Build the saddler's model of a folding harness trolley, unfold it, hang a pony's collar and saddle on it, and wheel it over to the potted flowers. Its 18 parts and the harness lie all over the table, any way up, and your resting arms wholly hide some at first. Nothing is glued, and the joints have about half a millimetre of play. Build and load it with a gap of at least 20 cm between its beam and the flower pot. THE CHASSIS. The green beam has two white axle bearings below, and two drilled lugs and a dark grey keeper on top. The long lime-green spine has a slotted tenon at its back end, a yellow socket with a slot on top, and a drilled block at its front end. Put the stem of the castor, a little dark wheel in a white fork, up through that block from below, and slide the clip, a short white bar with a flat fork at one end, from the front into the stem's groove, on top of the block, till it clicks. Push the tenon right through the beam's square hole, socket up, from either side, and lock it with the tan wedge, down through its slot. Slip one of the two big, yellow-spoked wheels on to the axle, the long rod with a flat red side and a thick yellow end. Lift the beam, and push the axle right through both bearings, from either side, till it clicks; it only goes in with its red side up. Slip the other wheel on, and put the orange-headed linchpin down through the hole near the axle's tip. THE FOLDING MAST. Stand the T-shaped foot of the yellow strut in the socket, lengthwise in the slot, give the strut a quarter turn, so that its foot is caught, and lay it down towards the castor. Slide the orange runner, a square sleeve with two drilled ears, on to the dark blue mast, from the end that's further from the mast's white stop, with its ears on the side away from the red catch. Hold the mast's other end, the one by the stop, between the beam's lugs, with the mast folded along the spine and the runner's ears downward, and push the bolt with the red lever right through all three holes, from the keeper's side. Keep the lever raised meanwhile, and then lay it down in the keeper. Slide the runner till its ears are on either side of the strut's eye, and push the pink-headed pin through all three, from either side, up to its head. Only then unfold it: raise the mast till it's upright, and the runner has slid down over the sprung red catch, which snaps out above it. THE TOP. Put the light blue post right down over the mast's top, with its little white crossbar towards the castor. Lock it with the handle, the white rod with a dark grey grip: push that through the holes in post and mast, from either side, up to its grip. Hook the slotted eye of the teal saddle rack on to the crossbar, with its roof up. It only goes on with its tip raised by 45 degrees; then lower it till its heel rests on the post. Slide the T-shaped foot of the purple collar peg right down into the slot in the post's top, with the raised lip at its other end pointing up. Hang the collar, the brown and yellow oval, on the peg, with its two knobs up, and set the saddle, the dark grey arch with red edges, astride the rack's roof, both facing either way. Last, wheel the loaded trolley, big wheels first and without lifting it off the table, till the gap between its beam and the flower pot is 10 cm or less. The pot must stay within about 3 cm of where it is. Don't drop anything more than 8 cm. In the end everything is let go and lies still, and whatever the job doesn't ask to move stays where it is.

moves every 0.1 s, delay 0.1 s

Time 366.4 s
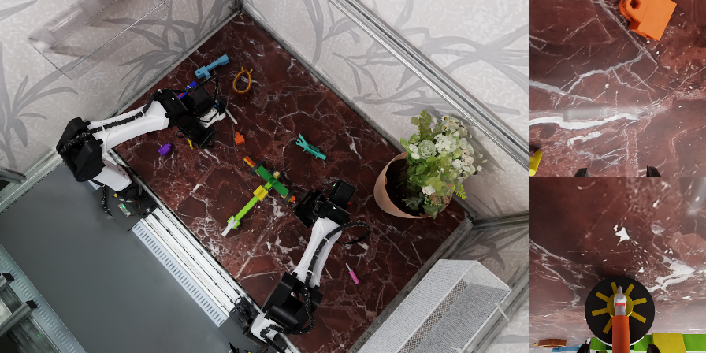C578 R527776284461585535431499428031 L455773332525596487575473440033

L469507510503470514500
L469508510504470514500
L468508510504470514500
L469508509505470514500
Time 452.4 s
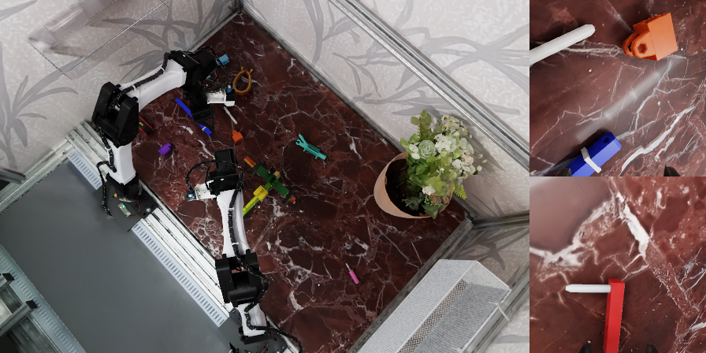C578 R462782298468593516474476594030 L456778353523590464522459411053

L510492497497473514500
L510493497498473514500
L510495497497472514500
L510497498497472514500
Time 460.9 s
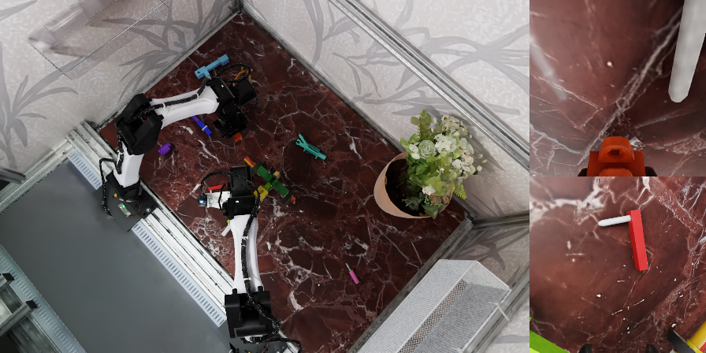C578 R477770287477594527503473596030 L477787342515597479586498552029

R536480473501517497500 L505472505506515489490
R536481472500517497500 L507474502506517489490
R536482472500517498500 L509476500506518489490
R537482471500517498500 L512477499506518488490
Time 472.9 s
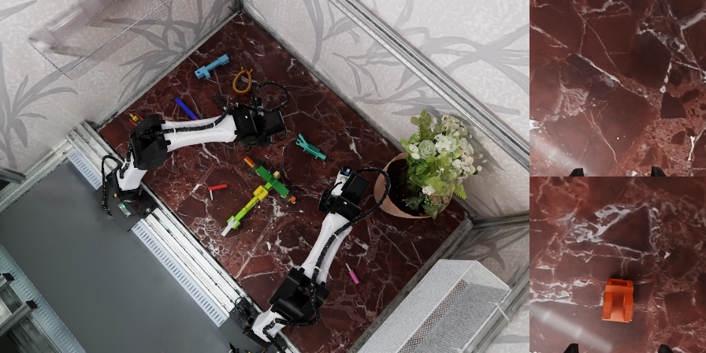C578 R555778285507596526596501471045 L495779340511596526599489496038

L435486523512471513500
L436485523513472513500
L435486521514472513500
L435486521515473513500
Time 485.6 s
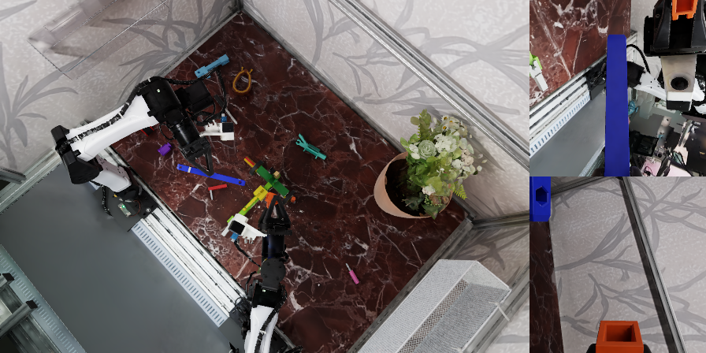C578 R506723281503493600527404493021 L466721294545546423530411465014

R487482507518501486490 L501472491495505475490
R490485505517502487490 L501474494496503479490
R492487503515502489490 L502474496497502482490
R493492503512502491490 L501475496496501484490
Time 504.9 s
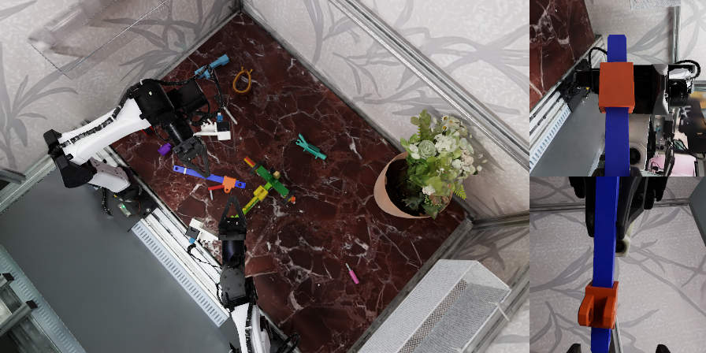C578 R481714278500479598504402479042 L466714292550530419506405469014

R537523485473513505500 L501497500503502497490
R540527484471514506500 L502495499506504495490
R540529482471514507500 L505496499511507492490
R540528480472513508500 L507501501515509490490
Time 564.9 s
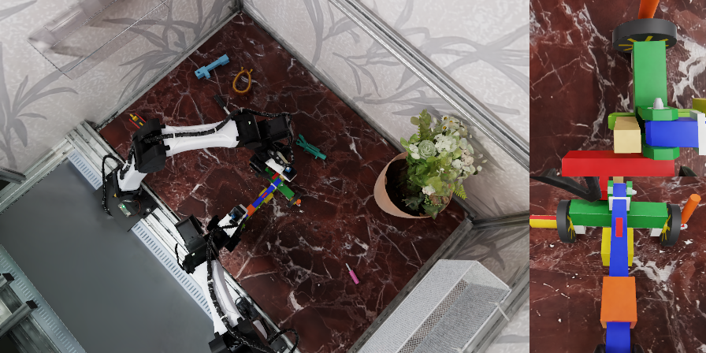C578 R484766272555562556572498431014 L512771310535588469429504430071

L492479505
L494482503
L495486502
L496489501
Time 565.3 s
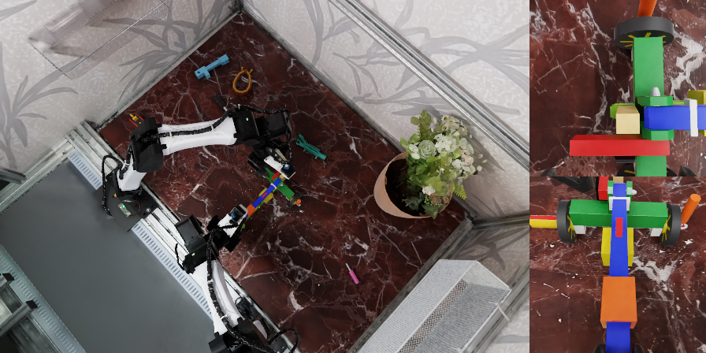C578 R484766272555562556572498431014 L511768311535588469429504430071

L496489501
L497489501
L499491501
L500496501
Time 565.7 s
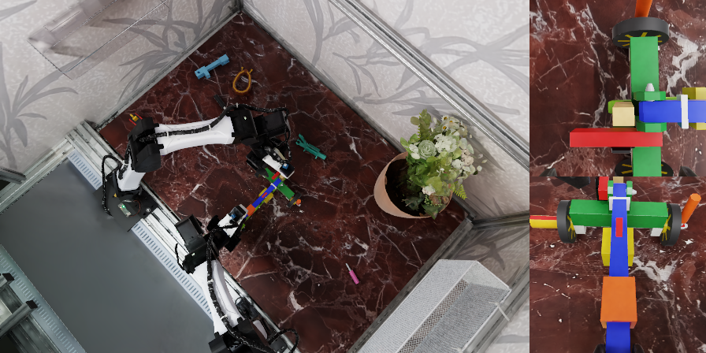C578 R484766272555562556572499431014 L510766311536588470429504430071

hold
L499503500
L499504500
L499503500
L500503499
L500503499
L500503499
L500503499
L500503499
L500503499
R500500501500500500509 L500503499
L500503499
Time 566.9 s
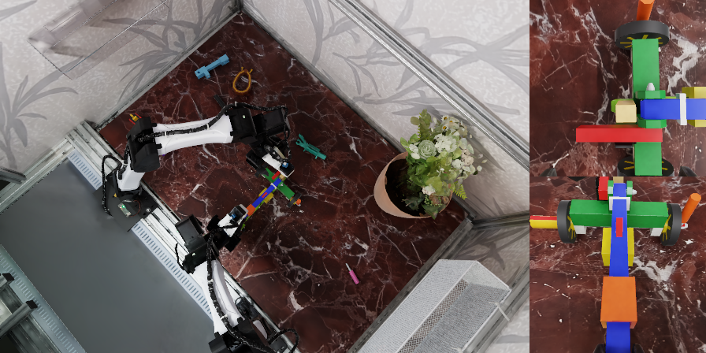C578 R484766272555562556572499431013 L510765311536588470429505429071

L500503499
L500503499
R502499499 L500503499
R501499500 L500503499
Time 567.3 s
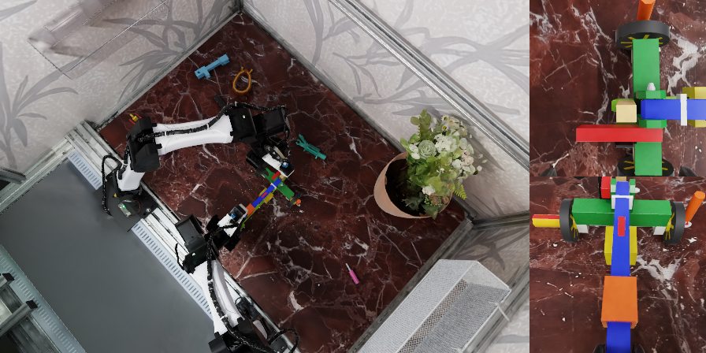C578 R483767272554563556572500431014 L510765311536588470429505429071

L500503500
L500502500
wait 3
R501500500
R501501500500500500500
hold
hold
R500503500
R500505500
R500506500
R499508500
R500508500
R500509499
R500509500
R499509500
R501509499
R504510497
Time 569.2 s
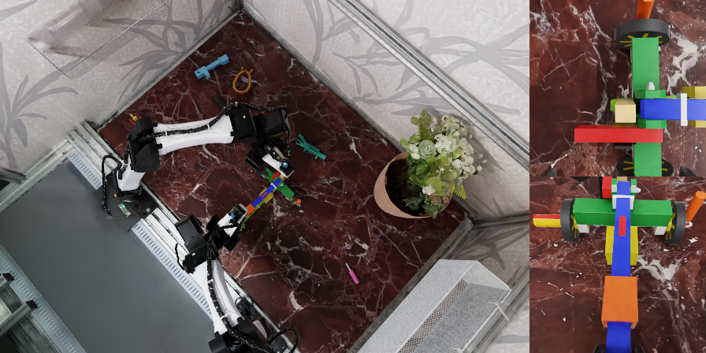C578 R483767272554563556572500431014 L510765311536588470429505429071

R502511498
R500513498
R500511498
R500511498
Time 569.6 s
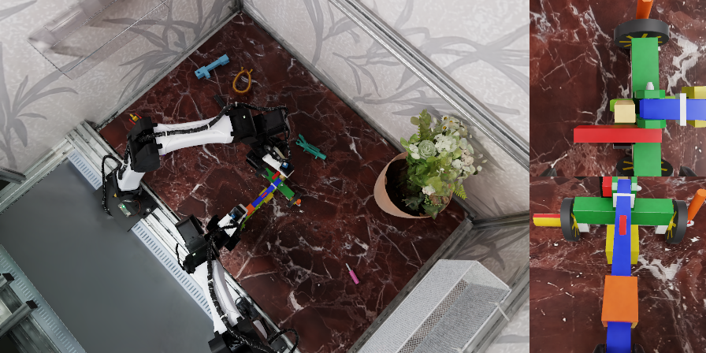C578 R483767272553563557573501431014 L510765311536588470429505429071

R500510498
R501510498
R501510498
R501510498
R500509498
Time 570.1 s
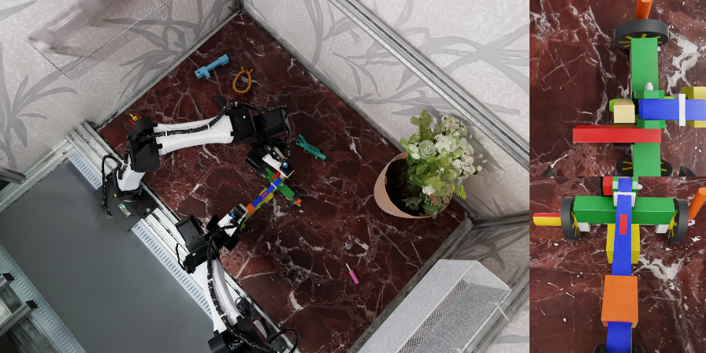C578 R483768272553563557573501431014 L510765311536588470429505429071

R501506498
R500503498
R500501498
hold
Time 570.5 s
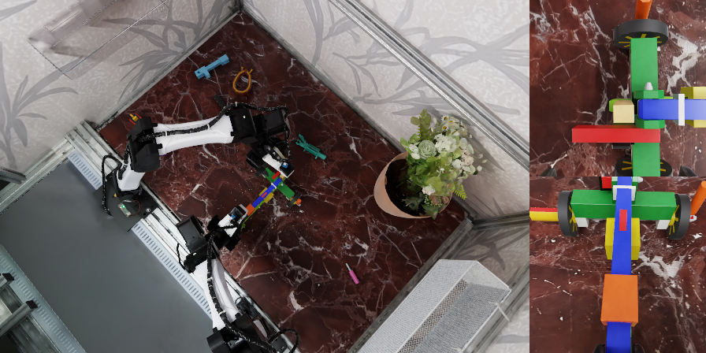C578 R483770272554563557573500431014 L510765311536588470429505429071

hold
hold
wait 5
R501503499
R501506500
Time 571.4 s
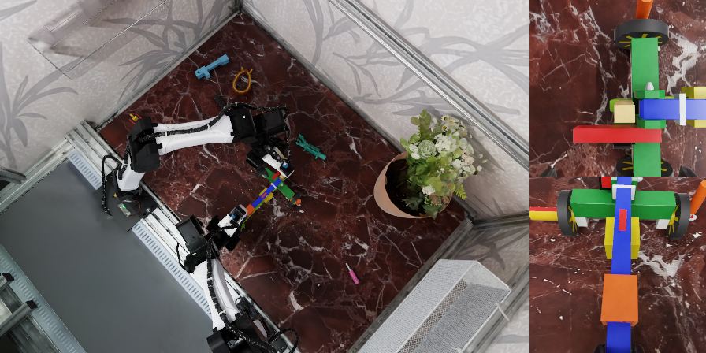C578 R483770272554563556572500431014 L510765311536588470429505429071

R501508500
R501509502
R501507502
R501507501
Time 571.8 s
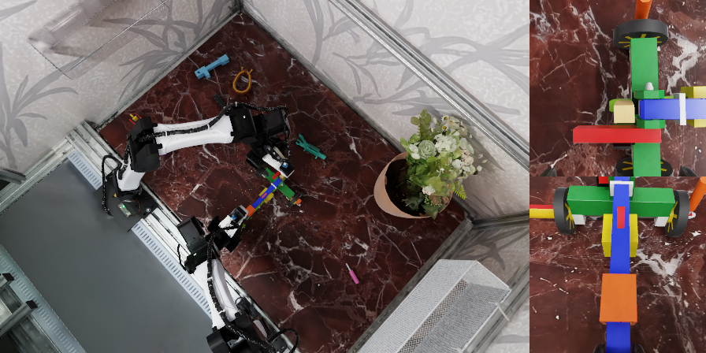C578 R483771272554562557572500431014 L510765311536588470429505429071

R501507501
R501507500
R501507500
R501506500
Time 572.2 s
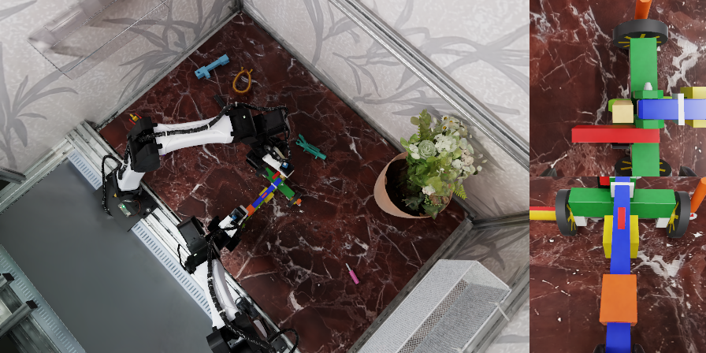C578 R483771272554562557572501431014 L510765311536588470429505429071

R501506499
R500506499
R500506498
R500506498
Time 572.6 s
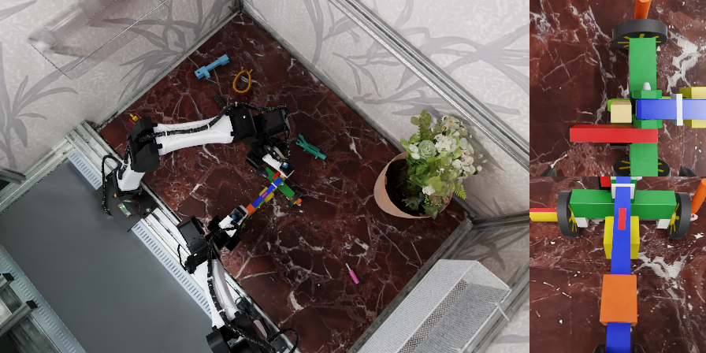C578 R483771273554561558572502431014 L510765311536588470429505429071

R500506498
R500506498
R500506498
R500506497
R500506497
R500506497
R500506497
R500506497
R500506497
R500506497497500500521
R500506497497500500521
R502500498499500499512
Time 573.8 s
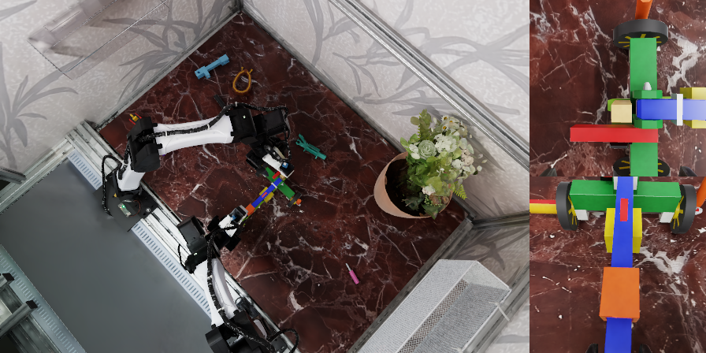C578 R483774272553564556573500431028 L510765311536588470429505429071

R502489503503501500500
R502486504505501500500
R502487504505501500500
R502487504505501500500
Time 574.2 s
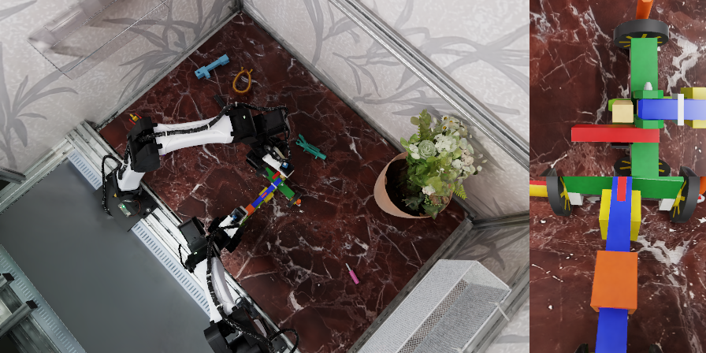C578 R483776271552565555573498432034 L510765311536588470429505429071

R502490504504501499500
R500488503504501498500
R497486502505501498500
R494485500504501499500
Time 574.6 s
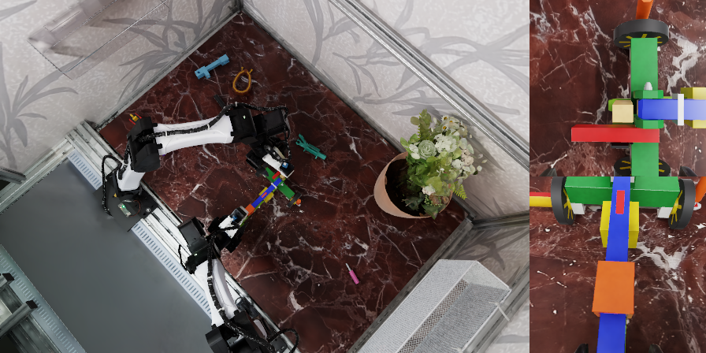C578 R483773271553564556573500431034 L510765311536588470429505429071

R493487498503501500500
R492489496
R493491494
R493491494
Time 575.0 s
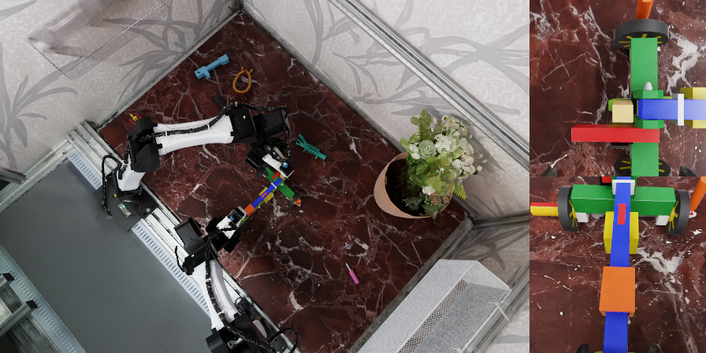C578 R482770271554562557573500431034 L510765311536588470429505429071

R492491494
R493491495
R494492495501500500500
R497492495497500498500
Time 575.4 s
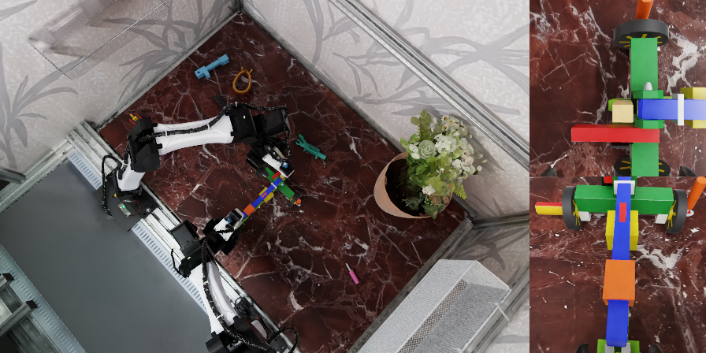C578 R480768269554562557573501431034 L510765311536588470429505429071

R499491494492500496500
R505491491486499494500
R510495487481497492500
R519503481475496491500
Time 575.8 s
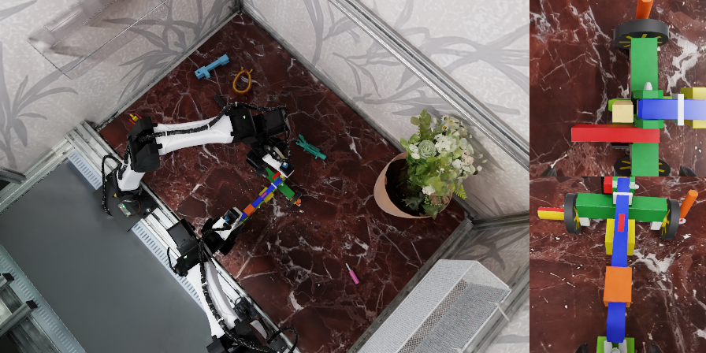C578 R480764269555563555573496432034 L510765311536588470429505429071

R525506478471495492500
R529507476469494493500
R530506475469493496500
R531505474470491498500
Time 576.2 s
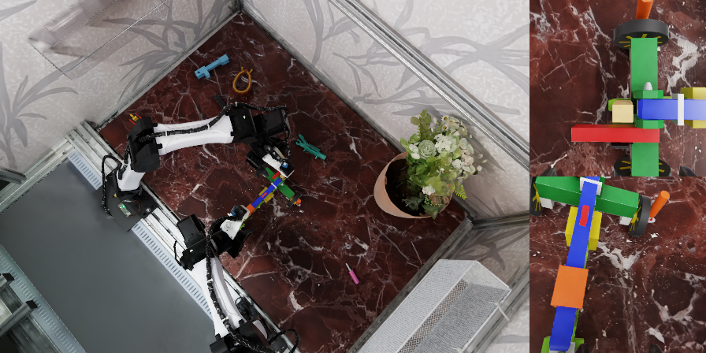C578 R489764264560569540573473437034 L510765311536588470429505429071

R532504474470490500500
R534506474471488502500
R535509472470487503500
R523511477476489503500
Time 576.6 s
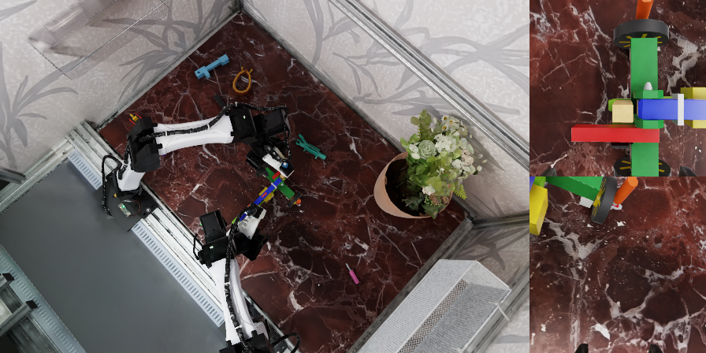C578 R502763258559576525575458449034 L510765311536588470429505429071

R521512478477488505500
R523514478477487507500
R522513479480490507500
R524512479481489508500 L496496499502500502477
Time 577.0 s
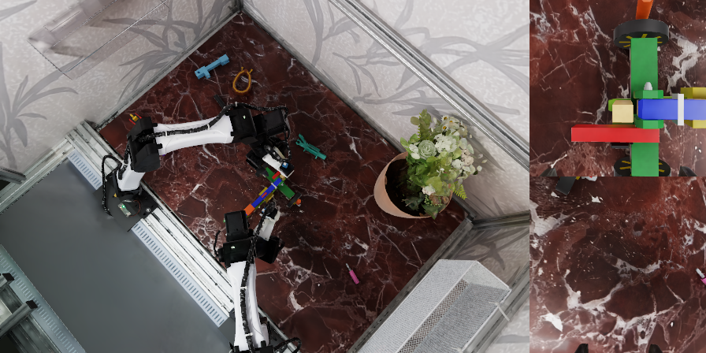C578 R512764252556582513579451463034 L510765311536588470429505429071

R524512480481486509500 L493493499504500505477
R523513481483487509500 L492492499505500506488
R525512482484486511500 L488495500507500508500
R524513484485485512500 L483502500509500511500
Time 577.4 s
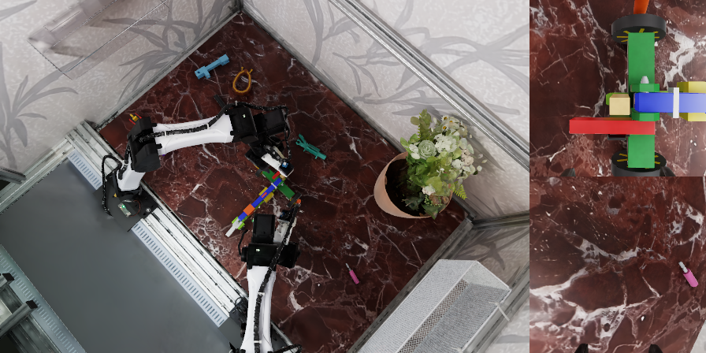C578 R523765246551586503584451476034 L508764312534590471430504429048

R523513485486486513500 L481507499510500512500
R524513486487484513500 L484507499510500511500
R525513487488483515500 L488507500509500509500
R525513489490483515500 L490507501508499508500
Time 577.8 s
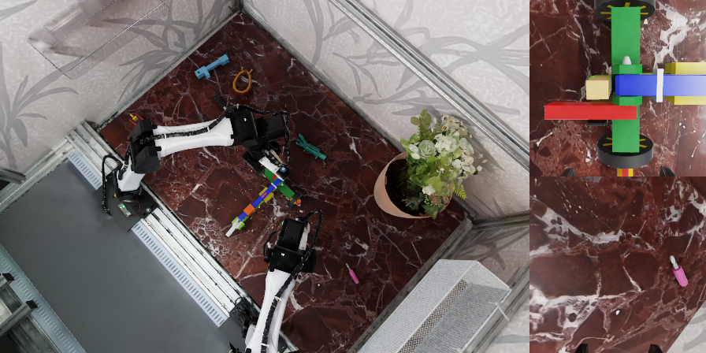C578 R534767239544590494589456490034 L504766311525594477429502430048

R527513492491482516500 L493504502506499506500
R528513495493481516500 L496501501505499504500
R529512496495481516500 L497499501504499503500
R529513496496481516500 L499498500503499502500
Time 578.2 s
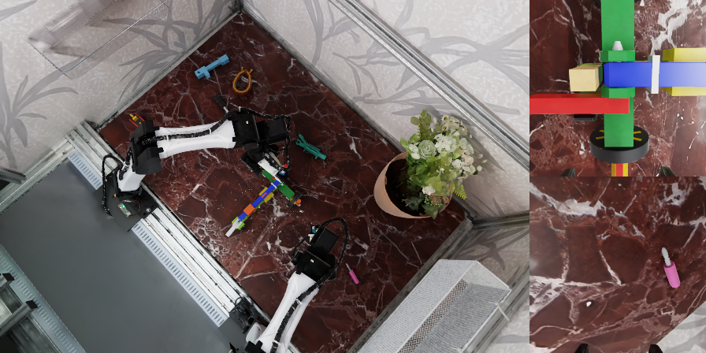C578 R546769232533594488594467503034 L502768311520596481429501430048

R530513496498480517500 L499497500503499501500
R529513497499480517500 L500497500
R529514496501480517500 L500497500
R526514497503480517500 L500497500
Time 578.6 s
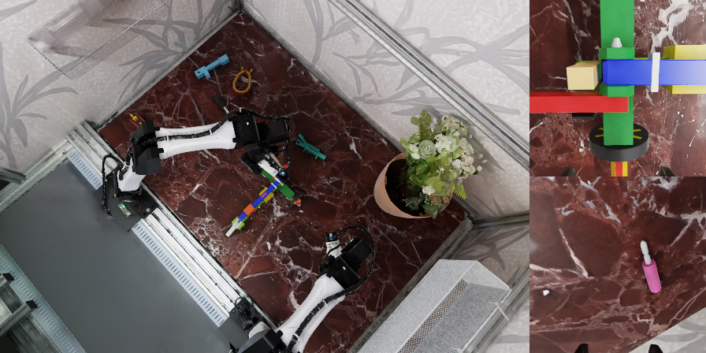C578 R558772227524596487596478516034 L502768311519597482429501430048

R522514498503481516500 L500498500
R512512502503484514500
R506512504504485513500
R503512503505487513500
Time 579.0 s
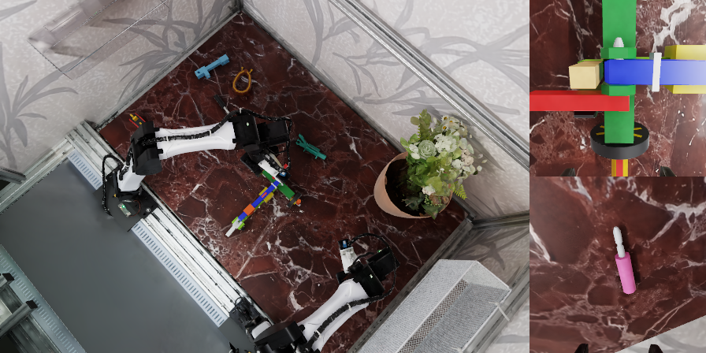C578 R568773224516598490595487529034 L502768311519597484429502429048

R504512501505488513500
R503512502505490512500
R500512504505491511500
R499511505505492510500
